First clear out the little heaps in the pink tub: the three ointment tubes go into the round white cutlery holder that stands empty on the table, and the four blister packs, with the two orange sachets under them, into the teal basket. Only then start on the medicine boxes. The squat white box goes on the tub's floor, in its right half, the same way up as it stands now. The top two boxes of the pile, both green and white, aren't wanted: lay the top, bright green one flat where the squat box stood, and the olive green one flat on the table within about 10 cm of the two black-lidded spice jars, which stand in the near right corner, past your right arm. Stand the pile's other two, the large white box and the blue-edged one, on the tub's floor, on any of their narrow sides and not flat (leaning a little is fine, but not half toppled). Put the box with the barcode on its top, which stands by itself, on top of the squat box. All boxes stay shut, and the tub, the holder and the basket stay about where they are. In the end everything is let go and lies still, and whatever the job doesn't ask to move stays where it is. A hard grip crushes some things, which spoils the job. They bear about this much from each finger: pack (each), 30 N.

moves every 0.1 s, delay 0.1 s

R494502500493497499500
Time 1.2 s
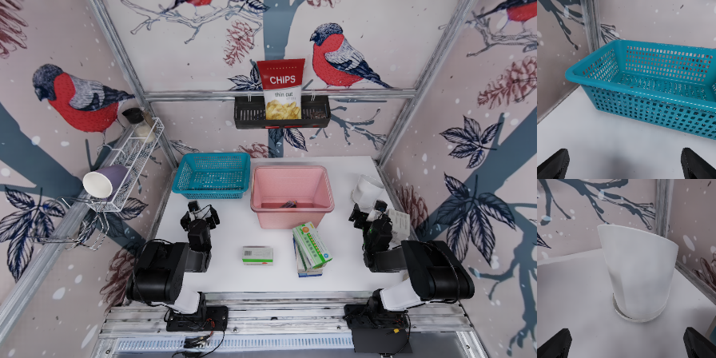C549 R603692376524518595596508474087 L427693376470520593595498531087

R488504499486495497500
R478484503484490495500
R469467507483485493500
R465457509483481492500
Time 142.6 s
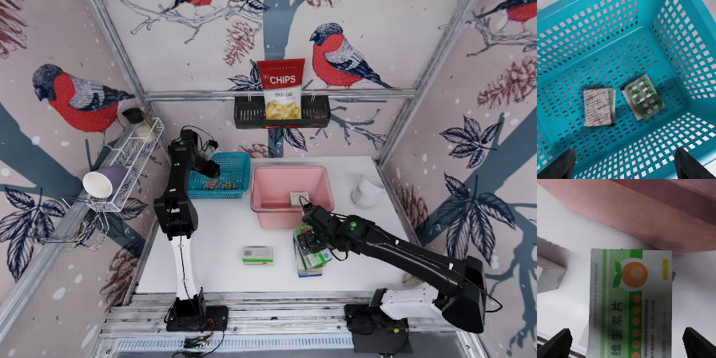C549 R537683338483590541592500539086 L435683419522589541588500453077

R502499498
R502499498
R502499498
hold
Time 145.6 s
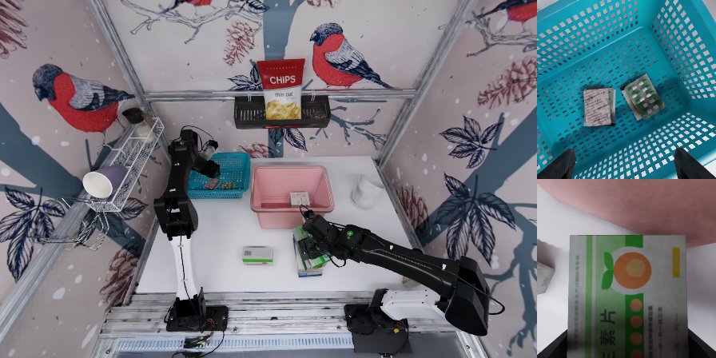C549 R538692337482589543593501537078 L435683419522589541588500453077

R499500499499500500492
R499500499499500500492
R500500499499500500492
R500500500499500500495
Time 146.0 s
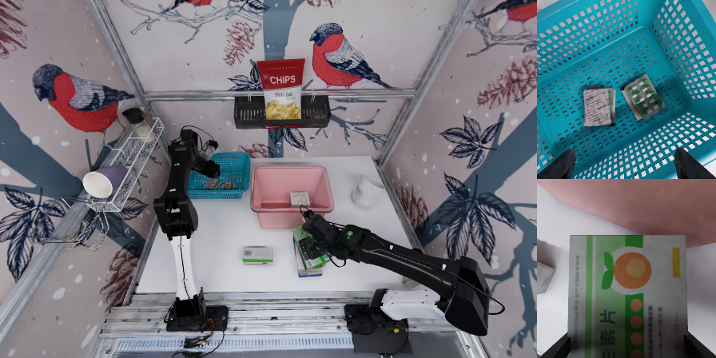C549 R538692337482589543593501537074 L435683419522589541588500453077

R500500500499500500506
hold
hold
hold
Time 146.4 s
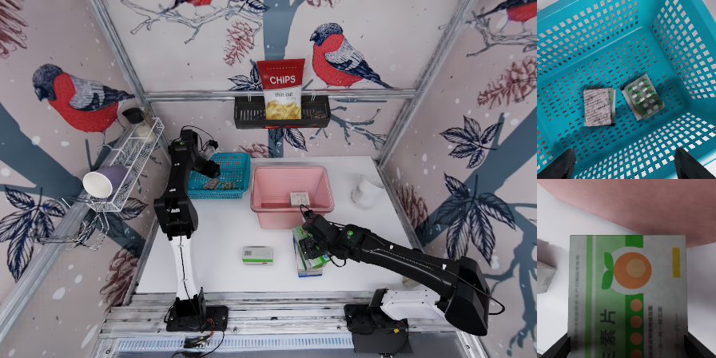C549 R538692337482589542593501537074 L435683419522589541588500453077

hold
R502494499500500499500
R504487497499500498500
R503481497
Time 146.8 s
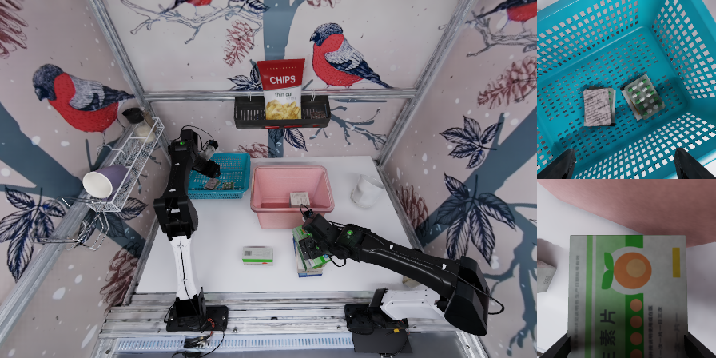C549 R538691337483589541593501537074 L435683419522589541588500453077

R502477499501501499500
R507483497501509500500
R513490494501517500500
R522495492501521500500
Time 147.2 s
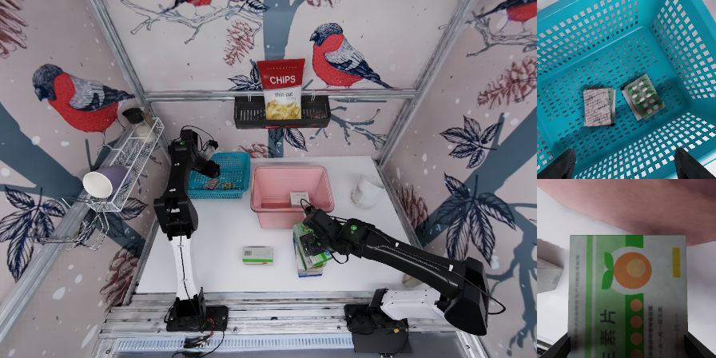C549 R539686336484590541594502533074 L435683419522589541588500453077

R528495493502522500500
R537494499503521501500
R543496503503520502500
R548502506503515501500
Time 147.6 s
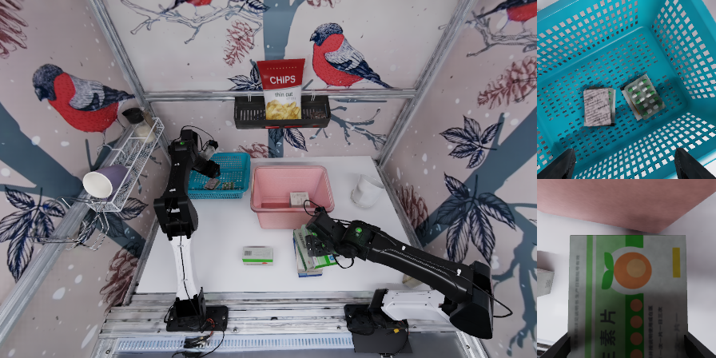C549 R545684334489590542599504515074 L435683419522589541588500453077

R548505507502511499500
R544507508502505499500
R540507510502501500500
R538509512502498500500
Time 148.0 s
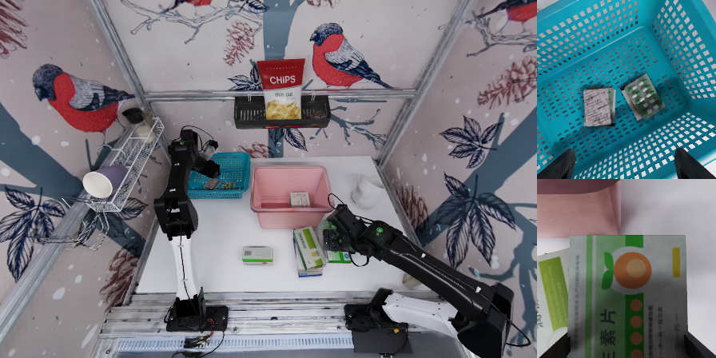C549 R561685337495590544600506498074 L435683419522589541588500453077

R534508515503496500500
R531508518504494500500
R530508520504493500500
R530508522505492500500
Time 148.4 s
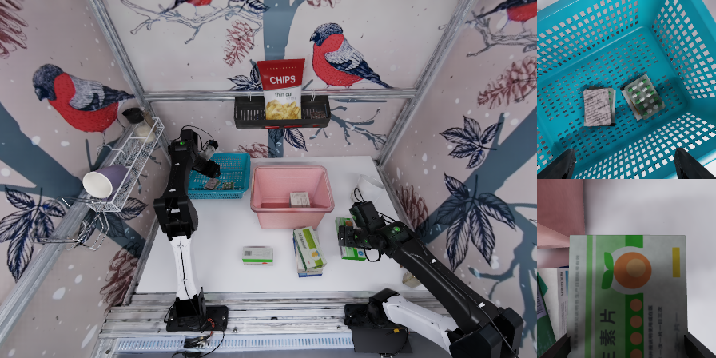C549 R576688341498590543600506493074 L435683419522589541588500453077

R530507524505492499500
R530509525505492499500
R530511526504492498500
R530511525504493498500
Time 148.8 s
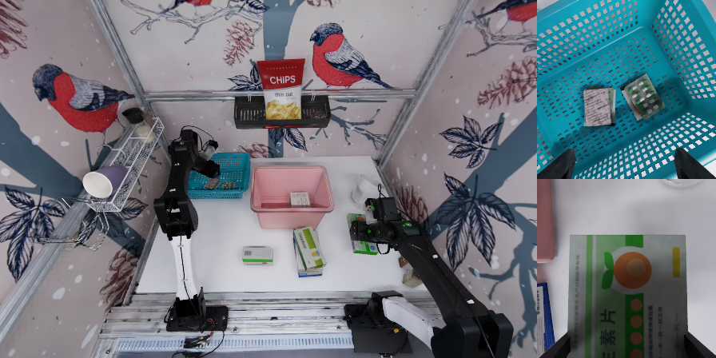C549 R589690347498590544599506491074 L435683419522589541588500453077

R530511526505493498500
R531510526505494497500
R532509527506494497500
R533508527506494497500
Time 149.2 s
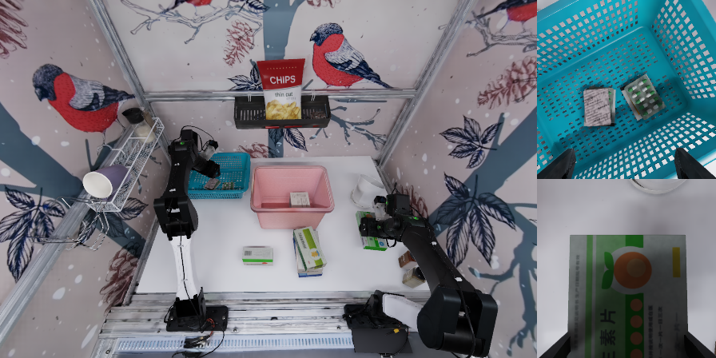C549 R600696353499591542599505490074 L435683419522589541588500453077

R534506529507495497500
R535504530508495496500
R536503530508495495500
R537504527508496495500
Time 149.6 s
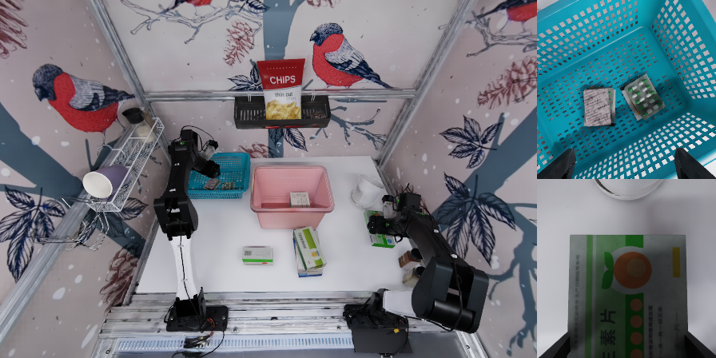C549 R612701358500591541599505489074 L435683419522589541588500453077

R538505525507496495500
R539507522507497495500
R540508520507497495500
R537511517506498495500
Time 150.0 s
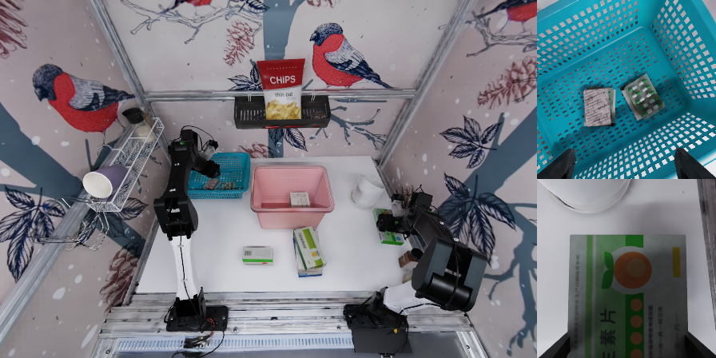C549 R625706362503591542599503488074 L435683419522589541588500453077

R532512515506498495500
R523508513506498495500
R513509511506497496500
R507509510505497497500
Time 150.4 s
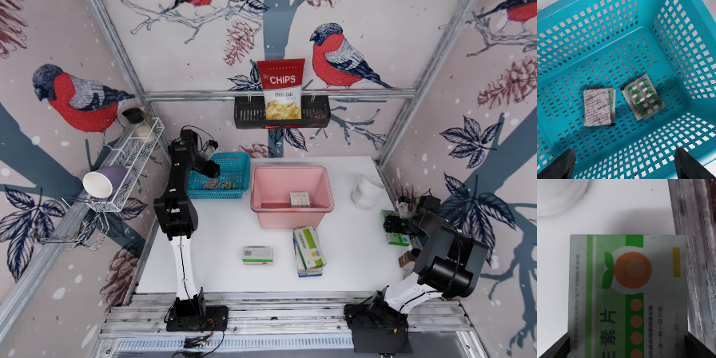C549 R634711363506590543599501486074 L435683419522589541588500453077

R502512507504497498500
R499515503502497500500
R498514501
R498513501
